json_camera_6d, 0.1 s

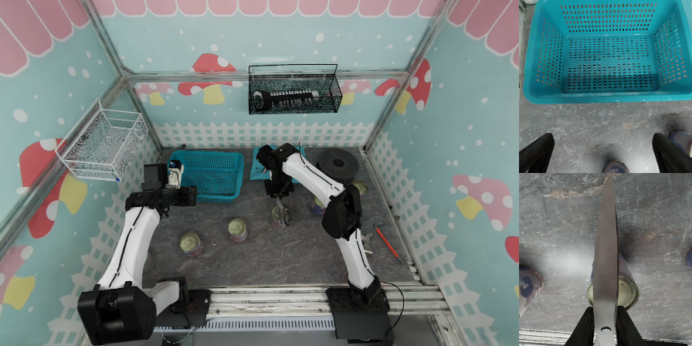R 71 99 867, 0 64 77, 99 -13 10, 16. L -280 73 794, 4 0 100, 100 7 -4, 93. Camera 881, 1 -62 -79
{"right": {"position": [0.071, 0.099, 0.867], "rotation": [-0.169, -0.759, 0.628, 0.986, -0.133, 0.105], "gripper": 0.016}, "left": {"position": [-0.280, 0.073, 0.794], "rotation": [0.069, -0.998, -0.003, 0.997, 0.069, -0.045], "gripper": 0.093}}

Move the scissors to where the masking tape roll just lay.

{"right": {"position": [0.111, 0.075, 0.851], "rotation": [-0.178, -0.771, 0.611, 0.984, -0.131, 0.122], "gripper": 0.000}, "left": {"position": [-0.280, 0.073, 0.794], "rotation": [0.069, -0.998, -0.003, 0.997, 0.069, -0.045], "gripper": 0.093}}
